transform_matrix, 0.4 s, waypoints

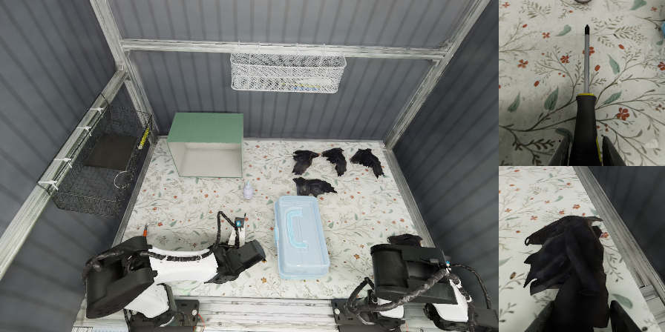R 105 -494 64, 79 -29 -54, -32 -95 4, 45. L 200 85 44, 66 -11 -74, -15 -99 0, 26. Camera -114 58 877, 62 -1 -78, -1 -100 1
right matrix: 0.527 -0.323 0.786 0.105 -0.142 -0.945 -0.293 -0.494 0.838 0.043 -0.544 0.064; gripper: 0.045
left matrix: 0.735 -0.153 0.661 0.200 -0.111 -0.988 -0.106 0.085 0.669 0.005 -0.743 0.044; gripper: 0.026

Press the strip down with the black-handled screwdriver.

right matrix: 0.526 -0.331 0.783 0.105 -0.157 -0.943 -0.294 -0.493 0.836 0.031 -0.548 0.063; gripper: 0.034
left matrix: 0.735 -0.152 0.661 0.200 -0.110 -0.988 -0.105 0.085 0.670 0.005 -0.743 0.044; gripper: 0.020
